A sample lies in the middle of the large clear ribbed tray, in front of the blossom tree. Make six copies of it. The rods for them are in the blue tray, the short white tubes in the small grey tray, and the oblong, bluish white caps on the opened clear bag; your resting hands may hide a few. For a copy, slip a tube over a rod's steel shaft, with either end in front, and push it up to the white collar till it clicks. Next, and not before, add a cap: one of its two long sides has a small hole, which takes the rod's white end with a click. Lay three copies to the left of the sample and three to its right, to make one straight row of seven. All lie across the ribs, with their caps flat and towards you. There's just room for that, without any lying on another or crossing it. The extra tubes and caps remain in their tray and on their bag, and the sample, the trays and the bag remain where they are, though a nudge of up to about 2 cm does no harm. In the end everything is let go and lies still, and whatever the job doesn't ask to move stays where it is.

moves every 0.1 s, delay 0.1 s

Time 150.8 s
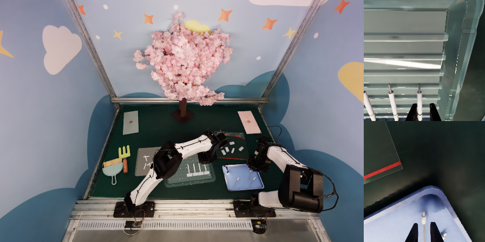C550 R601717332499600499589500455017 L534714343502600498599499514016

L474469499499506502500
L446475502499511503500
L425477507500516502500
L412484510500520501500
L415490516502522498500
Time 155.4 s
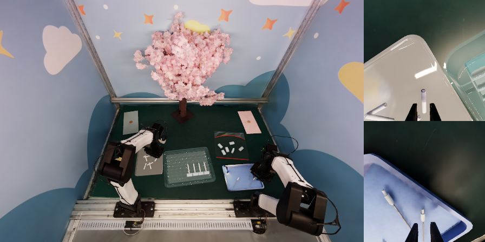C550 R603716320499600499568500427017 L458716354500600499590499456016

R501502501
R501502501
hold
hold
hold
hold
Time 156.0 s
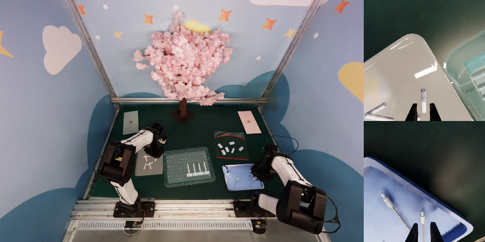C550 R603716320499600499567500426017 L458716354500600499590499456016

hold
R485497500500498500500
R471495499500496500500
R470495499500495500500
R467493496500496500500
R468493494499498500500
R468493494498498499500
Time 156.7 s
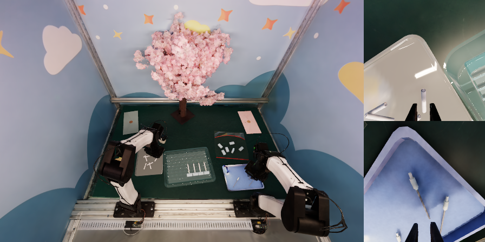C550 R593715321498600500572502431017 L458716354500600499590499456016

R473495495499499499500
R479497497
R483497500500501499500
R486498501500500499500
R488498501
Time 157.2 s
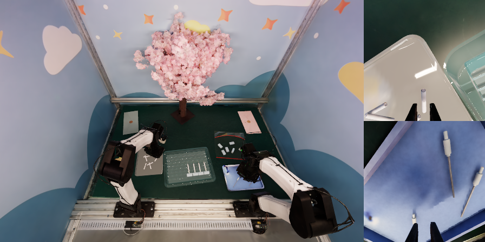C550 R583715320498600499575500434017 L458716354500600499590499456016

R489497503
R491496504502499500500
R494499505
R496502505
R497504505
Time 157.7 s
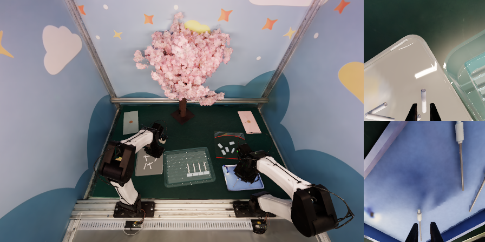C550 R580716319499600497575499434017 L458716354500600499590499456016

R497503503
R498502500
R498501499
R499501498
R499501498
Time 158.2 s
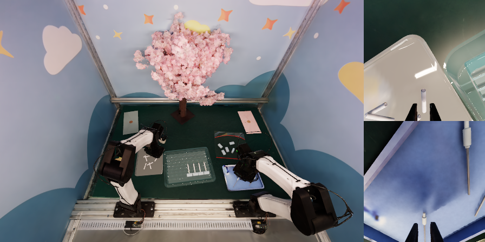C550 R579716321498600499575501434017 L458716354500600499590499456016

hold
hold
hold
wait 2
R499503500500499499500 L501504500500499500500
R498506500500498499500 L502507501500498500500
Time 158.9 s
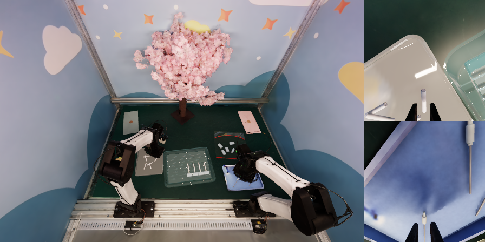C550 R579717320498600499576500435017 L458716354500600499590499456016

R498507501501497499500 L502508501
R500508502 L503509501
R501508503 L502509501
R501507503 L502510499
R502506502 L501510497
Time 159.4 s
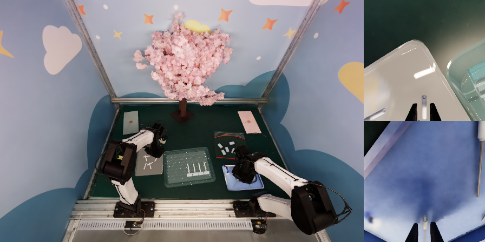C550 R578719320498600499577500436017 L458718355500600499590499457016

R502504502 L501509495
R502502502 L500508495
R501501502 L500507495
R501500502 L500506495
R502500502 L500506494
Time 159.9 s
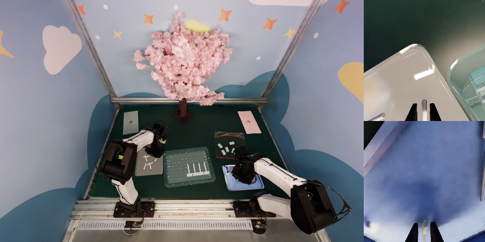C550 R578720320498600499577501436017 L459719355500600500590500457016

R502500502 L500505495
R502500502 L500503498
hold
hold
hold
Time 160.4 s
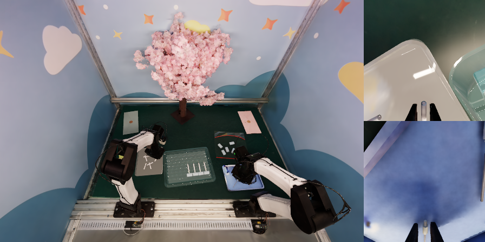C550 R578720320498600499577501437017 L458720354500600499591499458016

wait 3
R501496501
R501493501
R501493501
R501493501
R499496501
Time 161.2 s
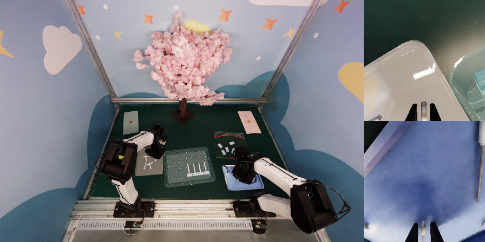C550 R579720320500600499578499437017 L458720354500600499591499458016

R498498502
R497500501
R497501501
R497500501
R497500501
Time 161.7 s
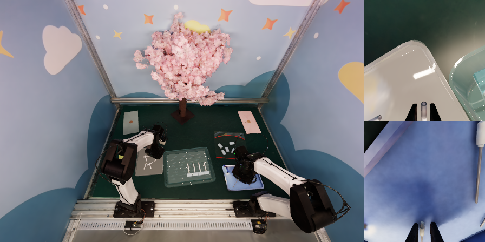C550 R579720320501600499578499437017 L458720354500600499591499458016

R497500501
R497500501
R497500501
R497500501
R498500501
R498500500
R498500500
R498500499
hold
R499500500500501501488 L500500500500500500489
R500500501500501501488 L500500500500500500489
hold
R502500498
R502490496 L501490500
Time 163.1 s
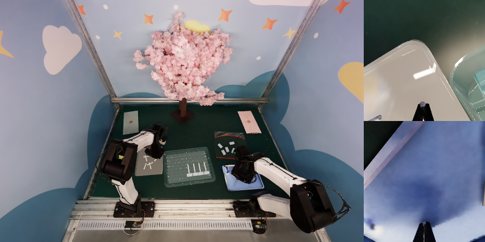C550 R578720321498600501577502437004 L458720354500600499591500458004

R502480496 L501480500
R500475498500492502507 L502475501500499496500
R496472502503484507500 L505471505501498492500
R488472506508469512500 L512467513503495485500
R479472507511457516500 L519463517504494480500
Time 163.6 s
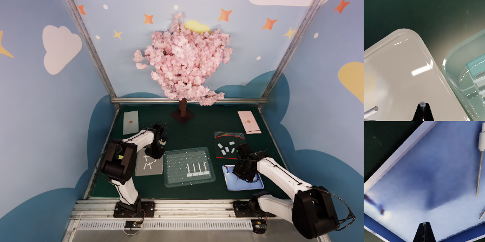C550 R578715322494600503581507442004 L459718352502600495591496458004

R471473512517449519500 L524462521504493476500
R465474516521446520500 L528463521504492474500
R462476518526445519500 L531465521503492473500
R460477521530444519500 L532467521502492472500
R459477523534445519500 L534469522501492472500
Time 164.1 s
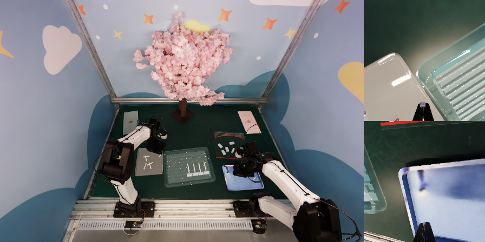C550 R569708325469594511595532498004 L467709357528596495590472466004

R459479522537446519500 L534472523500492472500
R458481520540448518500 L535475524499492472500
R458483519542450517500 L535475526499492471500
R458482520545452516500 L535473528500492471500
R457480521548453516500 L535472529501492471500
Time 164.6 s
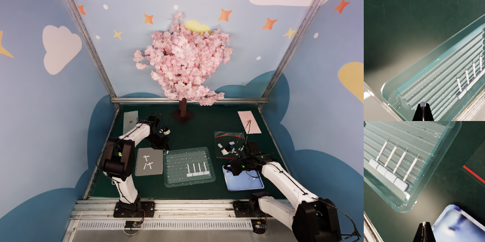C550 R557704332443580519572537559004 L477705361552585493582448476004

R457478520551455516500 L535471530501493471500
R456477519553456516500 L535470530501493470500
R457476518555459516500 L536470530501494470500
R457474518557461516500 L536469529500494470500
R458473517560464516500 L536470528500495470500
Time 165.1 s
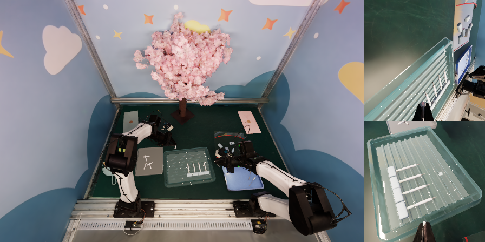C550 R543702339420556521523496597004 L489701368578563495562423488004

R458471516562466516500 L537471525499496470500
R459470514563469516500 L537473522498497469500
R459469513565471517500 L536473521498498469500
R460468512566473517500 L536471521499499469500
R461468510567475517500 L536468522501499469500
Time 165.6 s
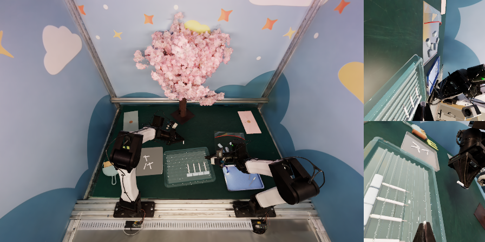C550 R530699345407533517495443582004 L500698374592539498539408499004

R465466507564479517500 L533465519502500472500
R468463507560483517500 L529462516504500473500
R475465504551487515500 L522463509505501477500
R480470501541490512500 L517464503506501480500
R484476500528493508500 L509467494508501485500
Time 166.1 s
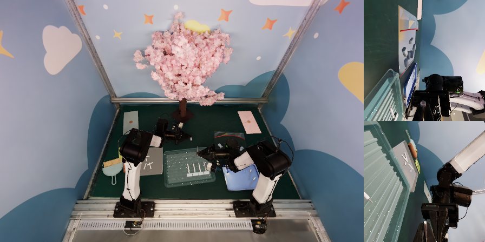C550 R518693348401508507493403524004 L512697378599511500511401510004

R485481499518495505500 L504469489509501489500
R487488499510497503500 L500473489510500493500
R490492499505498502500 L500476492510500495500
R492493501504499502500 L500476496510500495500
R494494502503500502500 L500473500511500495500
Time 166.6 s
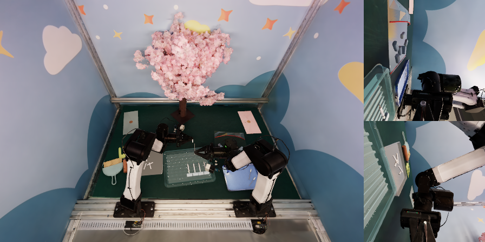C550 R515689347400503503497400507004 L513696374600504499504401513004

R494494503503500501500 L500473502512500495500
R494495502 L500475502511500496500
R494495502 L500476502511500496500
R495496502 L500476502510500497500
R498498502 L500478502510500497500
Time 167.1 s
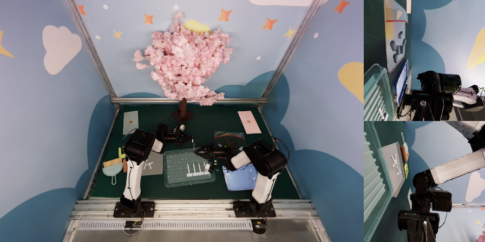C550 R514687347400502501498400505004 L513694374600503499503401511004

R499500502 L500481502508500497500
L500488502506500498500
L500496502
L500499502
L500499502
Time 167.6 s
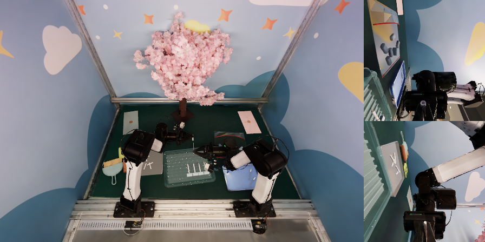C550 R513687347400502502498400504004 L513689374600500499500400503004

L500499502
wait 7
L501501497
L502500495
L503499492
L503499492
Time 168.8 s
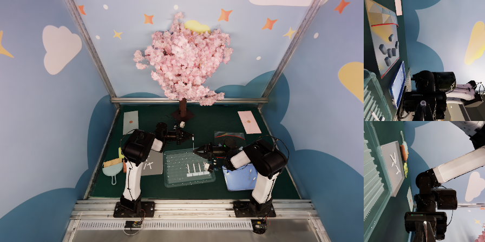C550 R513687348400502502498400505004 L513689374600500499500400502004

L503500489499501501500
L502502487498503501500
L501504489498503501500
L501505491498502501500
L501505492
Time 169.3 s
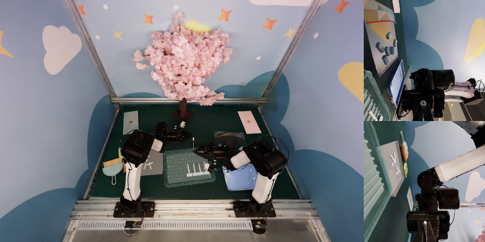C550 R513687348400502502498400505004 L514687373600500497500400501004

L501505493
L501505493497501501500
L501505493
L501504494
L501502496
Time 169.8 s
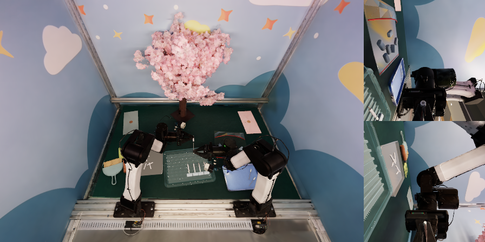C550 R513687348400502502498400505004 L514688371600500496500400502004

hold
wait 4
L499500500501500500500
L500500500502500500500
L499500497502502500500
L499500494502504500500
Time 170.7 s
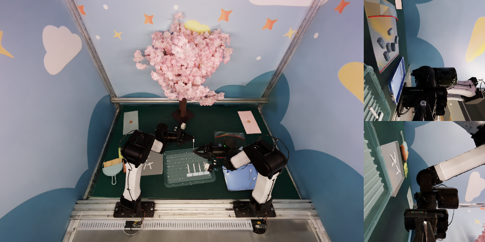C550 R513687348400502502498400505004 L514689370600501496501400503004

L499500491502506500500
L499500492501505500500
L499499495501504500500
L499499497
hold
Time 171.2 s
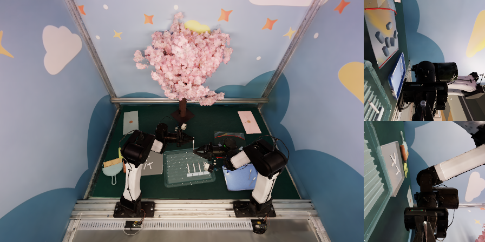C550 R513687347400502502498400505004 L514688368600501491501400502004

hold
hold
hold
hold
hold
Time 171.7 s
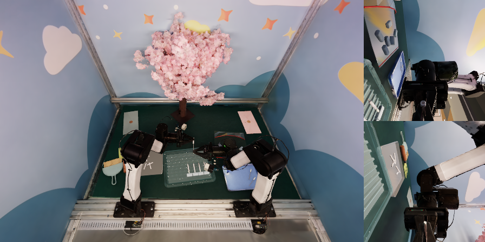C550 R513687347400502502498400504004 L514688368599501490501400502004

hold
L499500496499494499500
L499500491498489499500
L499500483498490500500
L501499479499493499500
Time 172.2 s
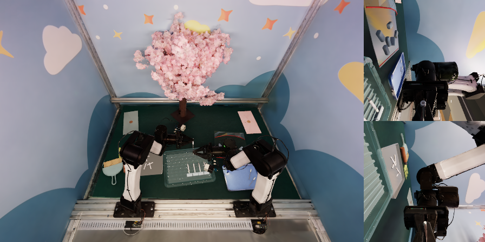C550 R513687347400502500498400505004 L513689365600501495501400503004

R501499502 L502499478500496499500
R501499502 L502499478501496499500
R501499502 L502499481
R501499502 L502499484
R501499502 L503499492
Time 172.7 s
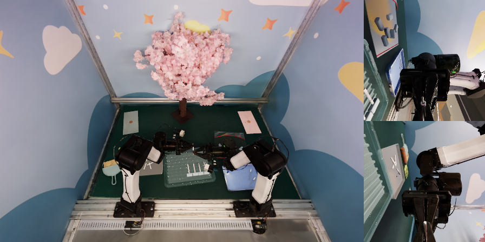C550 R513687346400502500498400505004 L513688356600501498501400503004

L503500496
R501499502 L503500496
R501500502 L503500496
R501500502 L503500497
L503500496
L503500497
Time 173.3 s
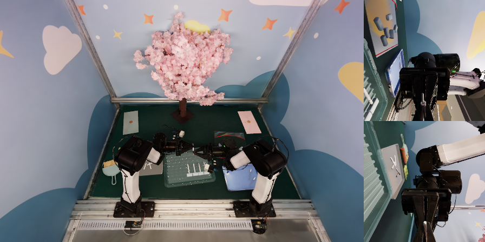C550 R513687346400502500498400504004 L513688356600501500501400503004

L502501497
L502501497
L502501496
L502501496
L502501496
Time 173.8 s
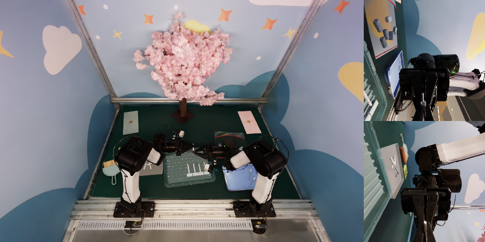C550 R513687347400502500498400504004 L513688356600500502500400502004

L501502496
R503501500499500500540 L501501496
R506501500499500500540 L501501496
R518501496499499500527
R527501490499496500506 L494501511499496500500
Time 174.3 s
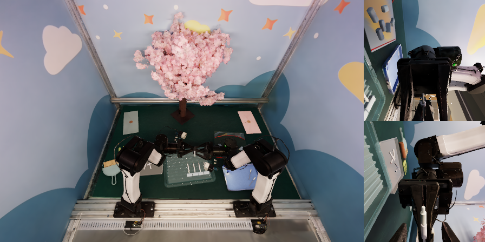C550 R514687349400502505498400504044 L515688352600500495500400502004

R529501486491497498500 L494501512499496500500
R525498484484498496500 L495501511499496500500
R527500487468502492500 L496501509500496500500
R532507492454506489500 L499501506
R537518498443512487500 L500501504
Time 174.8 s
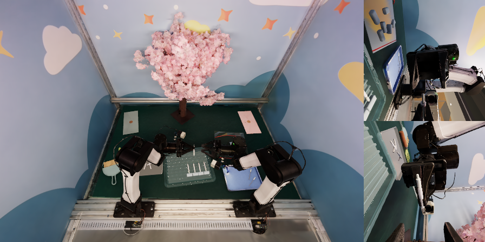C550 R527685352402508517495402517048 L514688353600500497500400503004

R537527501436516486500 L500502503
R535531503434520486500 L500502503
R535531501433523487500 L500501502
R536529500435527488500
R535527499437529489500
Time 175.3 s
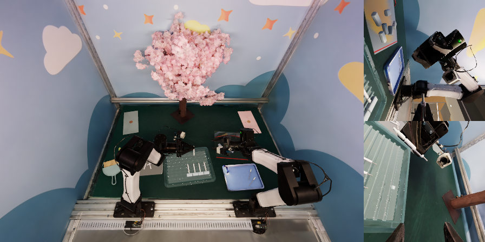C550 R543689362414540532497433574048 L514688354600500498500400503004

R535524500441533489500
R534525502442536489500
R535527503445540488500
R535526504448542487500
R536525505452545486500
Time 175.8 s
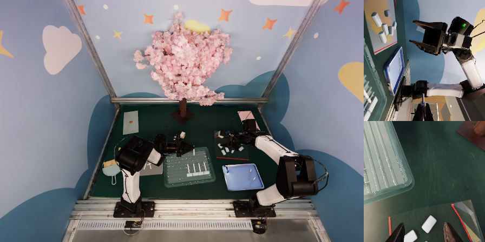C550 R558695369437571532527481594048 L514688354600500498500400503004

R536524507455547485500
R537525508459550483500
R537525508462551481500
R532525505467548482500
R526524502472543483500
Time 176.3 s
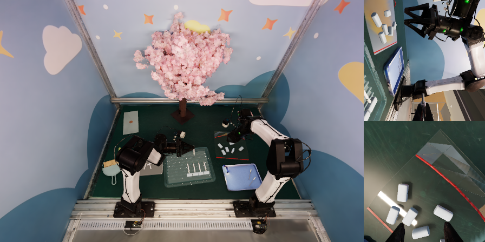C550 R576704380479596517580507559048 L514688354600500498500400503004

R516522495478535486500
R508520492482528489500
R499521489487517495500
R492522490491509499500
R489520490494504502500
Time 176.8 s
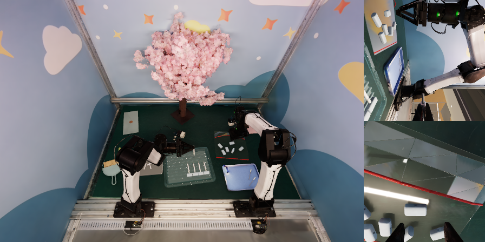C550 R586711382502600503597497523048 L514688354600500498500400503004

R487518491495501504500
R485516491495499505500
R485514491495499505500
R485513491495499505500
R485512490494498505500
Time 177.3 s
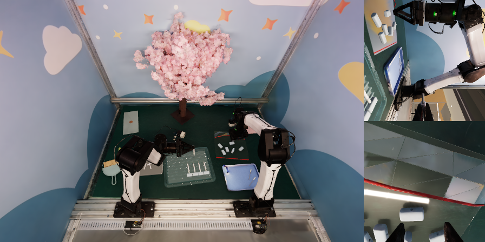C550 R587713382504600502598496519048 L514688354600500498500400503004

R484512490494498505500
R484512490494498505500
R486510491495498505500
R490506492496499504500
R495502495498500503500
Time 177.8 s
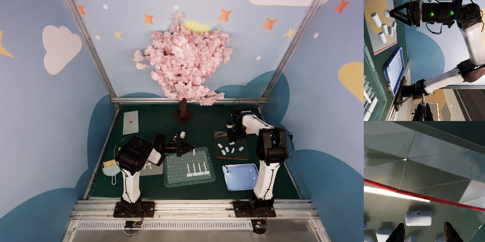C550 R584716381502600499598498521048 L514688354600500498500400503004

R497500497
R499500498
hold
hold
hold
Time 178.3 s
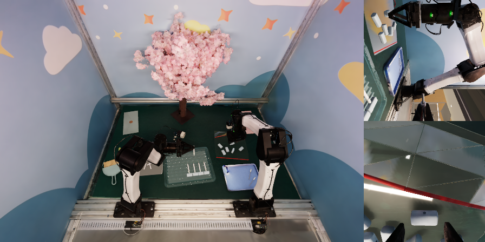C550 R583716380500600498598500521048 L514688354600500498500400503004

R500501500
R500504500
R500507501
R500508503
R500507505
R500508505
R500509503
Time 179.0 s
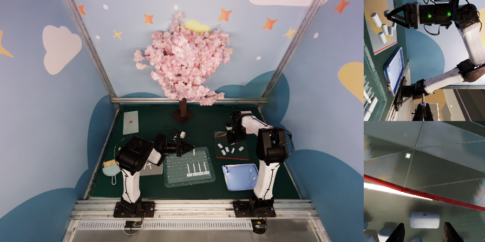C550 R583718379500600497598501520048 L514688354600500498500400503004

R500508503
R500506504
R500503505
R500502505
R500502505
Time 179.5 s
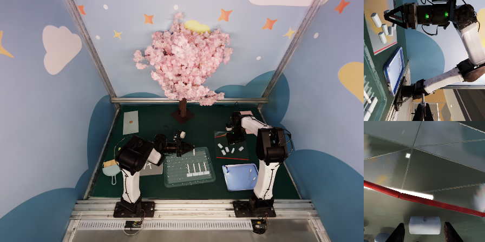C550 R583720379500600497598501520048 L514688354600500498500400503004

R500502504
R500501504
R500501503
hold
hold
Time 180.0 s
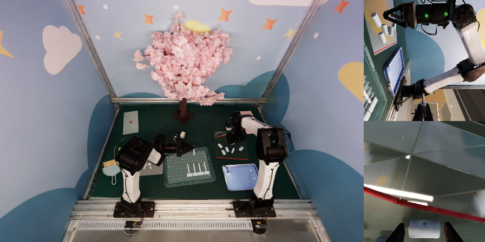C550 R583721380500600498598500520048 L514688354600500498500400503004

hold
hold
R500499500500499500476
R500499500500499500477
R500499500500499500487
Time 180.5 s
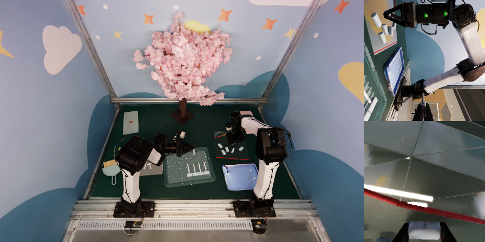C550 R583721380500600498598500520037 L514688354600500498500400503004

R500499500500500500494
R500486500500500500494
R500474500500500500495
R493465494500501507505
R486460489500502514500
